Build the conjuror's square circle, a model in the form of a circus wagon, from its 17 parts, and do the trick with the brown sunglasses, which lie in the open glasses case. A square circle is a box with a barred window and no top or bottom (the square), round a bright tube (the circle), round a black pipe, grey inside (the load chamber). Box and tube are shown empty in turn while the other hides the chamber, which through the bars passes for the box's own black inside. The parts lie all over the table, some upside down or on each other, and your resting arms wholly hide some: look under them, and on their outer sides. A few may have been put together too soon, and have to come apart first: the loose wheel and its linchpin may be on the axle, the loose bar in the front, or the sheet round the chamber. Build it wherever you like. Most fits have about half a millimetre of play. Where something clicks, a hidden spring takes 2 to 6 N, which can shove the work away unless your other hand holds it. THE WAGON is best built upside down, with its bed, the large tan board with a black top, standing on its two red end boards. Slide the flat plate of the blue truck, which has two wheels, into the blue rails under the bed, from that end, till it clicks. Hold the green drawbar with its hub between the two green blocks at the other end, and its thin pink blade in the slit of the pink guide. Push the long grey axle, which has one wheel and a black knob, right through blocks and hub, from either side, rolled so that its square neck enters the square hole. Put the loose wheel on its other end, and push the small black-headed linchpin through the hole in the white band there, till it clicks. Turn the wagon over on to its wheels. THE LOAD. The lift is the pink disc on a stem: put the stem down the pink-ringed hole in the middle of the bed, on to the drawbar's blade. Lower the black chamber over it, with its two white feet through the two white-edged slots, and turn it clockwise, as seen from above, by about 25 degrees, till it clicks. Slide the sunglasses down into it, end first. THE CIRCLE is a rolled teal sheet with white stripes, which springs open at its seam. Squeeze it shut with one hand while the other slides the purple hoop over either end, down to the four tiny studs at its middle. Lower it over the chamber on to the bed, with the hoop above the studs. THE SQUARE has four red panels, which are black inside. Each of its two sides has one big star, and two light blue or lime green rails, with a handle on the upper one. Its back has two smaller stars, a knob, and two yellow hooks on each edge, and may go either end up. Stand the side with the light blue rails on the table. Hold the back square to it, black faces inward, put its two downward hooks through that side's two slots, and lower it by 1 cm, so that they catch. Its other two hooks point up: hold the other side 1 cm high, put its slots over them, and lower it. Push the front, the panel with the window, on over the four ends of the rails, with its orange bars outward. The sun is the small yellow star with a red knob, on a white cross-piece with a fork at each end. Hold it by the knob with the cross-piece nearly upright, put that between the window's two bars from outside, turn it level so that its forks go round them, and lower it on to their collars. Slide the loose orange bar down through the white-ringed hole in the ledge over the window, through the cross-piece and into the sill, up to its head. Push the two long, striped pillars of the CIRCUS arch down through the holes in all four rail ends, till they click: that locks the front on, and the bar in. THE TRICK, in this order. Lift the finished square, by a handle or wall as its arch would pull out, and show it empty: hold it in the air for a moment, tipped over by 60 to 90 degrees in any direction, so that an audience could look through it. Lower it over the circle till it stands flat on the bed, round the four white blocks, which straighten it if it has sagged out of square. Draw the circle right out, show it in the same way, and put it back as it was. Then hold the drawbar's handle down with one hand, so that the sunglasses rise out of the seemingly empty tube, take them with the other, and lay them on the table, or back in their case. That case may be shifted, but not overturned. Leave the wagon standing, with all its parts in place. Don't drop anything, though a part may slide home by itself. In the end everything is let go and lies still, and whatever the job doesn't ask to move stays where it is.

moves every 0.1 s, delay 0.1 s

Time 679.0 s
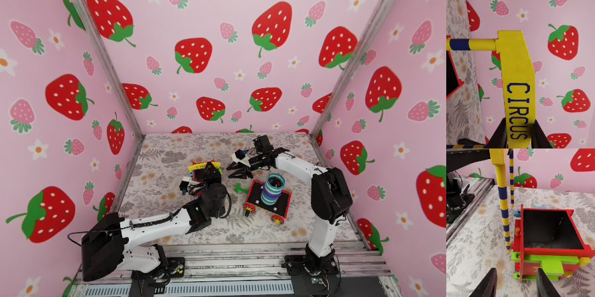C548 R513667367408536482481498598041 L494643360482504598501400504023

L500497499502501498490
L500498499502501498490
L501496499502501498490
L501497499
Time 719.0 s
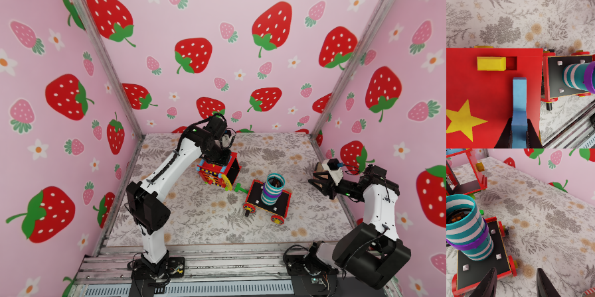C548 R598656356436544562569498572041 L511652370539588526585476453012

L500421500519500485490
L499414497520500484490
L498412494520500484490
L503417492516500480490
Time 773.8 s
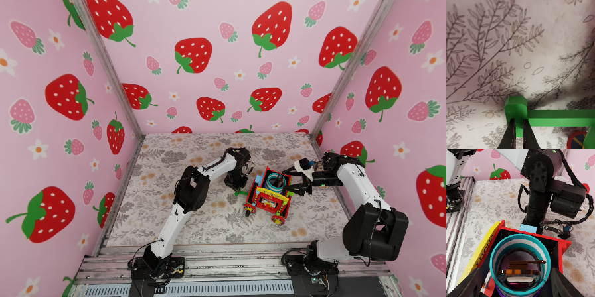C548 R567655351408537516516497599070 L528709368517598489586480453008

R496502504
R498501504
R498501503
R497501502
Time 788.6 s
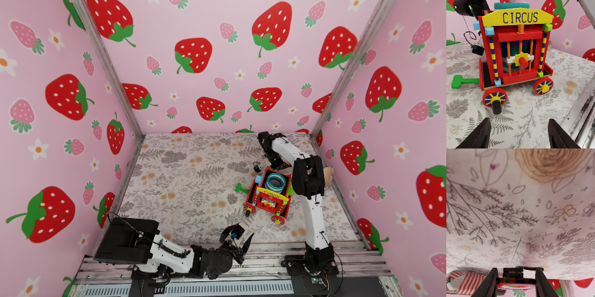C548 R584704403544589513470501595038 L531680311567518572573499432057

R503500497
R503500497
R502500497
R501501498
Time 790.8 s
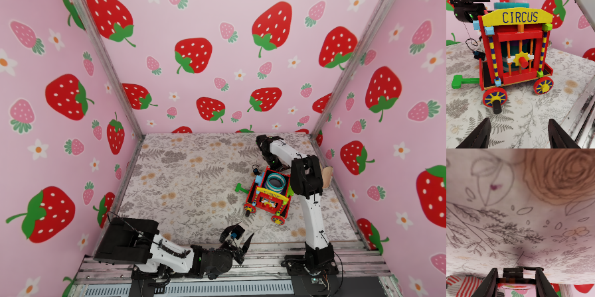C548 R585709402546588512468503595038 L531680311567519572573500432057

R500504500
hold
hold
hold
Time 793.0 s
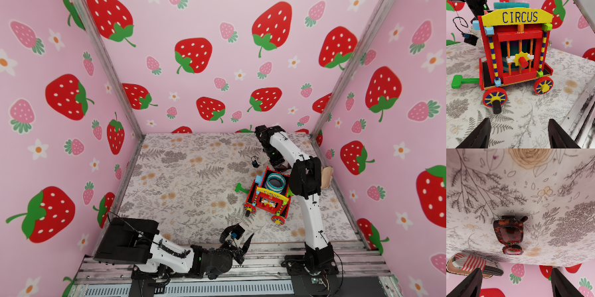C548 R580689404545588516468499595070 L531680311567519572573500432057

R498498488495500498500
R496499492497500499500
R495499496
R495498497
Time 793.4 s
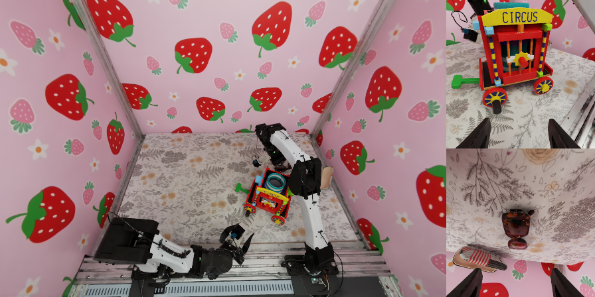C548 R581689401546588512468504595070 L531680311567519572573500432057

R495498498
R496498500
R498498501
hold
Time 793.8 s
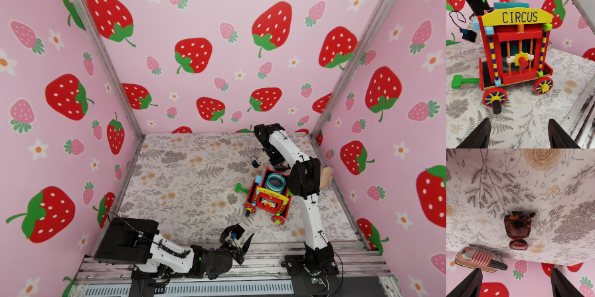C548 R580689401546588512468504595070 L531680311567519572573500432057

hold
hold
hold
hold
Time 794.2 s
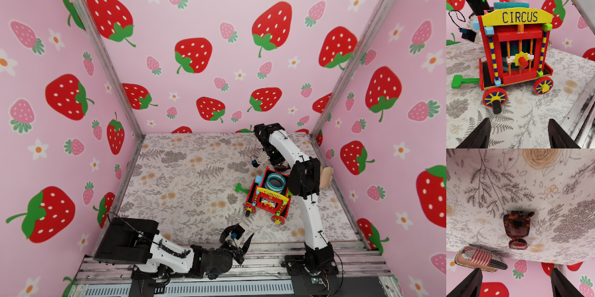C548 R580689401546588512468503595070 L531680311567519572573500432057

hold
hold
hold
hold
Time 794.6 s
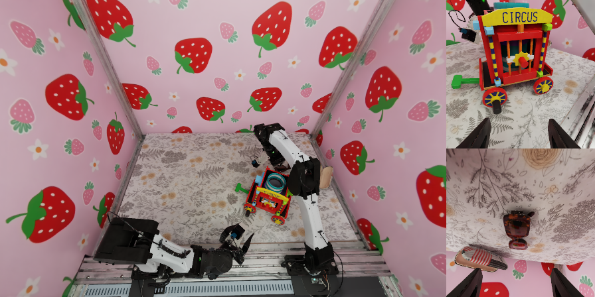C548 R580689401546588512468503595070 L531680311567519572573500432057

hold
hold
hold
hold
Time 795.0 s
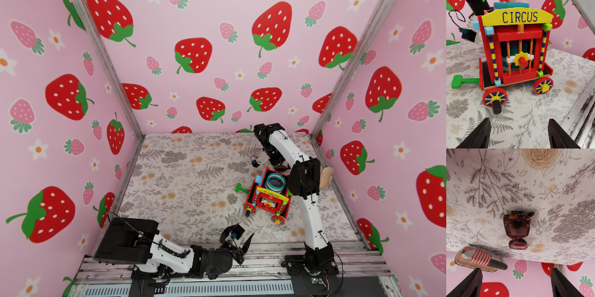C548 R580689401546588512468503595070 L531680311567519572573500432057

done
